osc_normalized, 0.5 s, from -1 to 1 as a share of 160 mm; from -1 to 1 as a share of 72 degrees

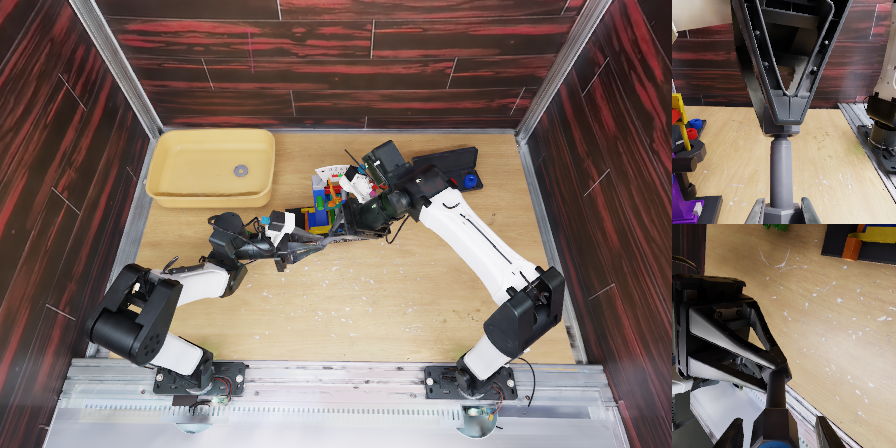R 254 -11 246, -3 66 -75, 24 -72 -65, 40. L 250 39 208, 7 -100 1, -100 -7 2, 20. Camera -137 -15 981, 49 2 -87, 2 -100 -1

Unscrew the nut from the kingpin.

[-0.003, 0.002, -0.001, -0.014, 0.200, -0.226, 0.29, 0.000, 0.000, 0.000, 0.000, 0.000, 0.000, 1.00]
